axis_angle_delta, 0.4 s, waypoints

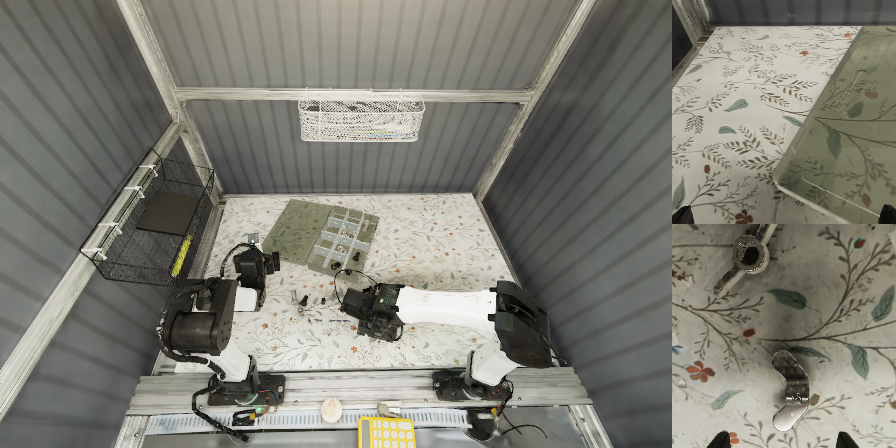R 140 -50 60, 14 -2 -99, -25 -97 -2, 53. L 399 327 81, 89 19 -42, 16 -98 -9, 94. Camera -129 71 877, 63 -1 -77, -2 -100 0

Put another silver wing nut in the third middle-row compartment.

right position: -0.2 -0.7 -4.5; rotation: -0.70 0.60 0.39 1.5; gripper: 6.3
left position: 0.0 0.0 0.0; rotation: -0.02 -0.86 0.50 0.1
